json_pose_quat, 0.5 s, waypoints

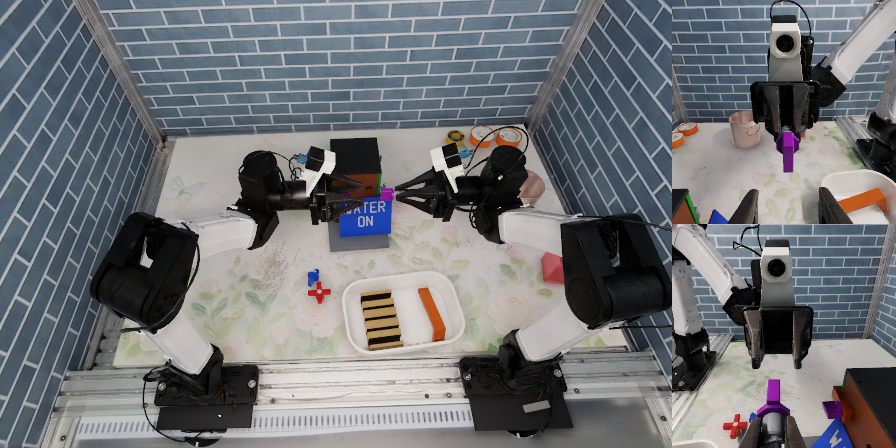R 290 -94 256, 0 100 1, 100 0 -1, 13. L 291 -6 257, -1 -100 0, -100 1 0, 40. Camera -179 35 836, 57 0 -82, -3 -100 -2
{"right": {"position": [0.290, -0.094, 0.256], "rotation": [0.504, -0.500, -0.497, -0.498], "gripper": 0.013}, "left": {"position": [0.291, -0.006, 0.257], "rotation": [0.505, 0.496, -0.501, 0.497], "gripper": 0.040}}

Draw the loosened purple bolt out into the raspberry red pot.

{"right": {"position": [0.277, -0.174, 0.241], "rotation": [0.439, -0.694, -0.299, -0.485], "gripper": 0.000}, "left": {"position": [0.322, 0.077, 0.249], "rotation": [0.550, 0.535, -0.460, 0.447]}}
